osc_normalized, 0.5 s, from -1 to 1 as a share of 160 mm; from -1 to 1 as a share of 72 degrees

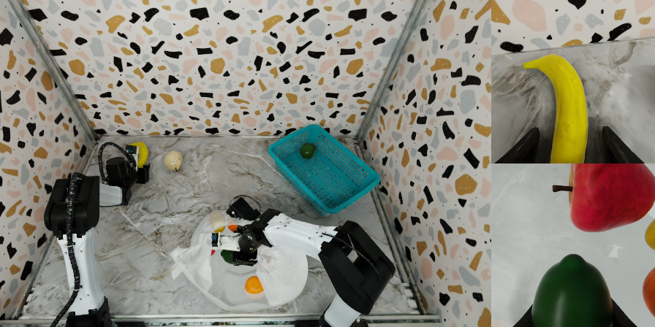R 212 -44 38, 3 35 -93, 100 -5 1, 53. L 586 341 16, 90 -4 -43, -7 -99 -7, 63. Camera -121 -55 888, 63 -2 -77, -1 -100 1

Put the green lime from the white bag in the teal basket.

[0.255, -0.253, 0.421, 0.074, -0.082, -0.149, 0.09, -0.656, -0.281, 0.131, -0.110, 0.209, 0.058, -0.46]
